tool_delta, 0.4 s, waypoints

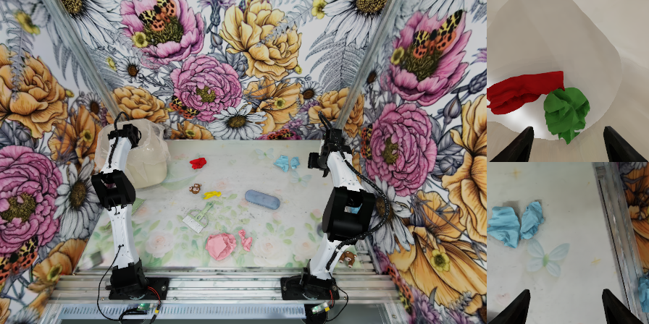R 332 722 580, 11 87 48, 98 -1 -20, 71. L -477 811 650, 6 98 18, 50 -18 85, 69. Camera 878, 0 77 64, 100 0 0

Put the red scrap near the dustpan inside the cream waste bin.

R500500500500500500499 L529519392490536532501
